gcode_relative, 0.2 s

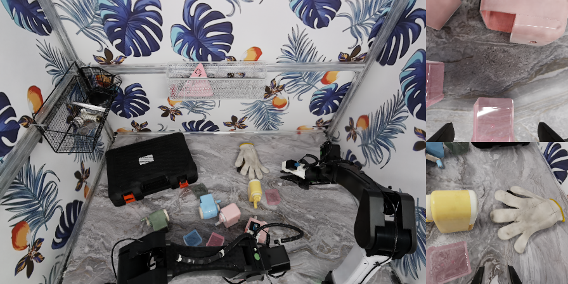R 406 -234 124, 38 73 -57, 92 -23 32, 21. L 119 -48 70, 36 -5 -93, -33 -94 -8, 76. Camera -96 56 872, 67 -1 -74, -2 -100 0

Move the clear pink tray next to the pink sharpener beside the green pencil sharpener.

T1 G91 G1 X0.0 Y0.0 Z0.0 A0.0 B0.0 C0.0 S19.9
T2 G91 G1 X-5.8 Y3.2 Z-2.6 A0.4 B0.9 C-0.3 S76.1
